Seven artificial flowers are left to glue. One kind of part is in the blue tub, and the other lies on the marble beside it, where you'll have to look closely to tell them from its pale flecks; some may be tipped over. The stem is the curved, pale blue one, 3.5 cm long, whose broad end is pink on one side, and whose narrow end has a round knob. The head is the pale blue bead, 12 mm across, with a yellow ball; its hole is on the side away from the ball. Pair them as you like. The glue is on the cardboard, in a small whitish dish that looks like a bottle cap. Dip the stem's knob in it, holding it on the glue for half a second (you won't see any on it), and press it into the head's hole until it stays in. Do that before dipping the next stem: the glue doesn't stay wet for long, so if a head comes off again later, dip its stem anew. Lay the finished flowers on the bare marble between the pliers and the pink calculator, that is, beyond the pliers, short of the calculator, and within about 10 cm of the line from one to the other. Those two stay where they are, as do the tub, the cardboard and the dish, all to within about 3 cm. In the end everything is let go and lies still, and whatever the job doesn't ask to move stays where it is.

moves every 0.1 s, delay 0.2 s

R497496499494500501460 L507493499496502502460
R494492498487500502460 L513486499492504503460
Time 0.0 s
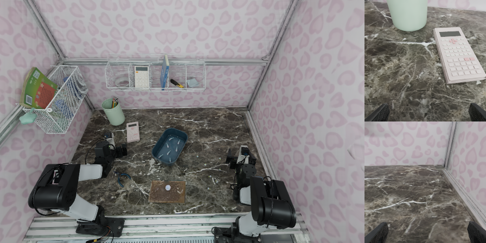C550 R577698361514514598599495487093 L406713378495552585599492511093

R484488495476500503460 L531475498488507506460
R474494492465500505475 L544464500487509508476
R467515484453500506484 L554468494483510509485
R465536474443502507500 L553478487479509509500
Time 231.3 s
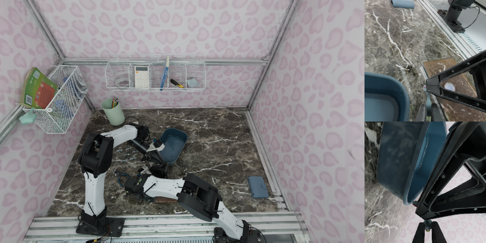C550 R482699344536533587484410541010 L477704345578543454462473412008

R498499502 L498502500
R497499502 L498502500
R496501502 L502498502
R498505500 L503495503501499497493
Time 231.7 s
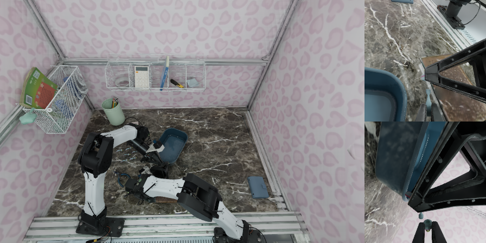C550 R483698343537532587481410540010 L476706345576546453462472412008

R499508499 L504495503501499497493
R499508499 L504494503501499497493
R500507499 L503495502500499497493
R501507499 L503494502500499497493
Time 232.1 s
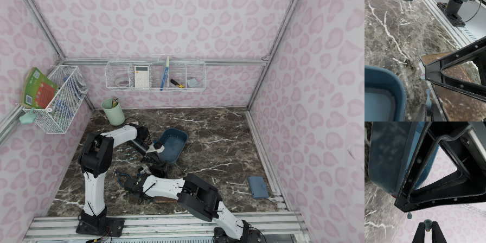C550 R482697344536530588483409538010 L475706345575546453462472412008

R501507499497500499491 L503495502
R501507499497500498491 L502495501
R501507498497500498491 L502497501
R501506498497500498491 L501497501
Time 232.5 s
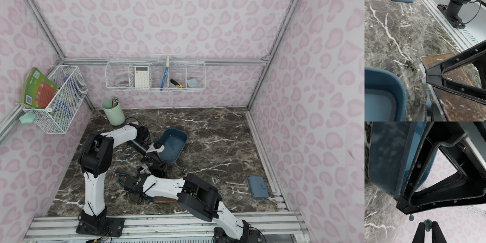C550 R482697344536531588484409538010 L476705345576545453462472412008

R502505499 L501498501
R502504499
R502503499
R501503499
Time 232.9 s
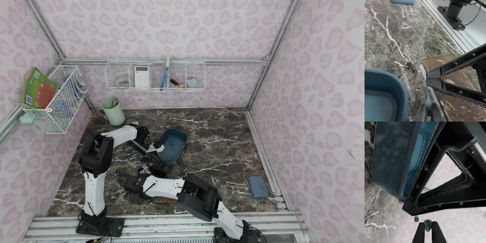C550 R482698344536531588484409539010 L476705345577544453462473412008

R501503499
R500502500
R499502500
hold
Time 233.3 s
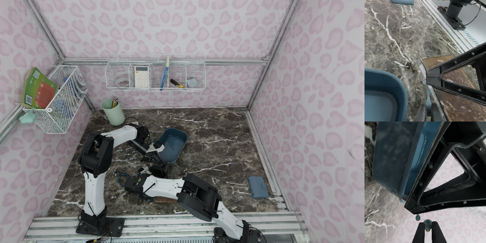C550 R483698344537531588482410540010 L476705345577544453462473412008

R508496500
R517491500
R539487499 L500498501
R553477500503500505491
R562470502505500508491 L499501498
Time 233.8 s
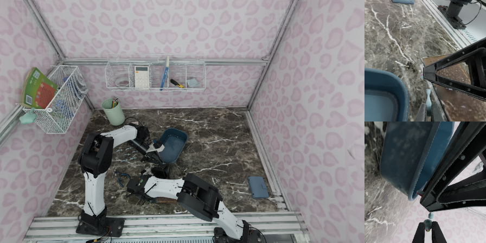C550 R487702343538533586478413543010 L476705345577545454462474411008

R559471505507499510491 L499503497
R556478506507499509491 L499503498
R554483506507498508491 L499503498
R553484506507498507491 L499499495503501505493
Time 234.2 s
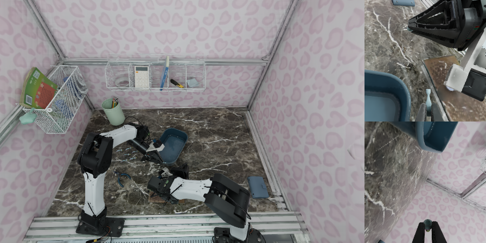C550 R513699341539535585478414545010 L476704346577545454462475411008

R553483507507498508491 L500495493507502509493
R553481508507498508491 L500496485515503517493
R553481508508497507491 L502502478521505524493
R538482508508496506491 L503513473524506529493
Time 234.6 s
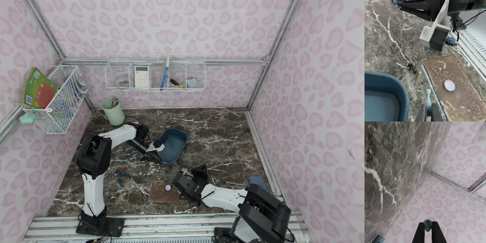C550 R536700340540536584480414546010 L477701344575550456462477410008

R522482508508495505491 L502523477526505531493
R505482510507495505491 L500533481527504533493
R502483508507496505491 L498537484527503533493
R502484506507498504491 L498539488528504533493
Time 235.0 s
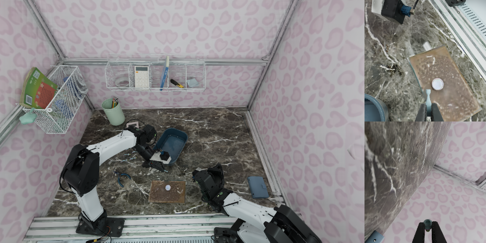C550 R549699341538537585481413546010 L480701331554575462455488411008

R503485504507500504491 L498539492529504533493
R501485504507500504491 L496537501526502528493
R501484504508501505491 L494533508522500523493
R500484503508501505491 L493526514516497516493
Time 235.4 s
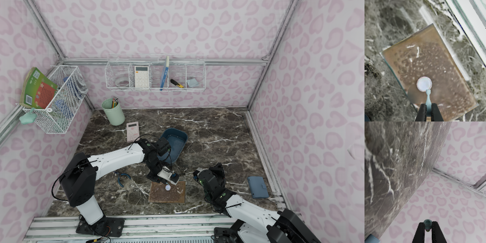C550 R549699341536537586480413546010 L482710320525594477447494416008

R500484503508501505491 L493520517511496511493
R500485503508501505491 L495516514507497507493
R500485503508501505491 L496514511505497505493
R500487503506502504491 L498513509504498504493
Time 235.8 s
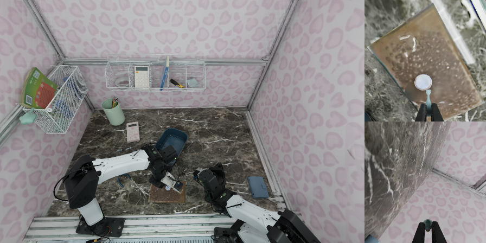C550 R549699342535536586480413545010 L480713322515598487448497415008

R501491502504502503491 L498513509504498504493
R501495501502501501491 L498512507503498503493
R501495501 L499508504
R501496501 L500503502
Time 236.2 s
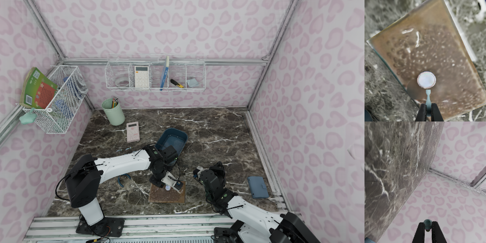C550 R549696342534534588483410541010 L480715324512599490449498414008

R501498500
hold
hold
hold
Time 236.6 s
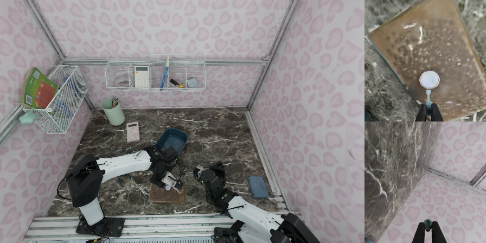C550 R549696342534533588484410540010 L480716325512599492450499413008

L500505499
L499509499
L499512498
L500510499
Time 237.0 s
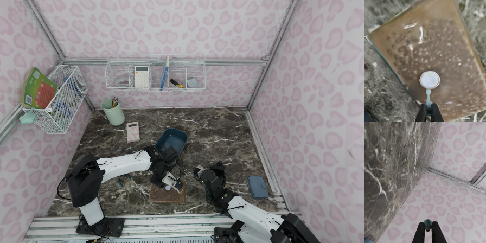C550 R549696342535533588484410540010 L479717324512599492450499413008

L502508500
L503508501
L502507501
L501507500
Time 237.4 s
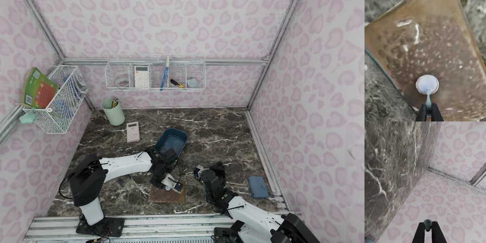C550 R549696342535533588484410540010 L479720324512599491450498413008

L501506500
L501504500
L501503500
L501502500
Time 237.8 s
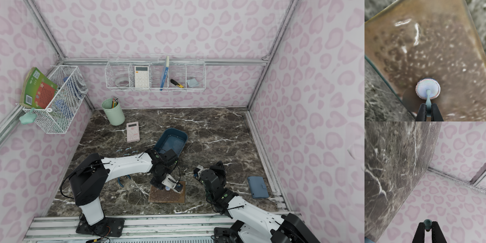C550 R549695342535533588483410540010 L479722324512599492450498413008

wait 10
L500493499
L500486499
L501476499
L501467500
L500461506495498492493
L497459510491496485493
